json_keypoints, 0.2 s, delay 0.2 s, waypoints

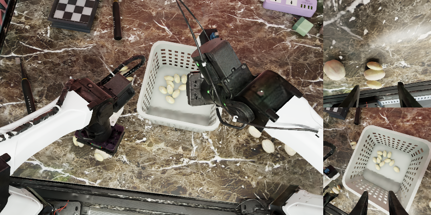R 278 -84 215, 48 29 -83, 18 -96 -23, 29. L 171 147 63, -18 5 -98, -37 -93 2, 54. Camera -10 -7 883, 33 0 -94, -1 -100 -1
{"right": {"points": [220.7, -118.6, 314.3, 273.6, -60.3, 220.5, 282.5, -107.1, 209.1]}, "left": {"points": [192.1, 140.5, 180.9, 157.3, 112.4, 63.5, 184.4, 181.3, 62.4]}}

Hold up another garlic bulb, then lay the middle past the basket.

{"right": {"points": [220.6, -118.1, 313.4, 273.8, -60.1, 219.6, 282.7, -107.2, 208.4]}, "left": {"points": [198.1, 143.2, 173.3, 156.1, 120.3, 57.1, 183.3, 189.7, 57.5]}}
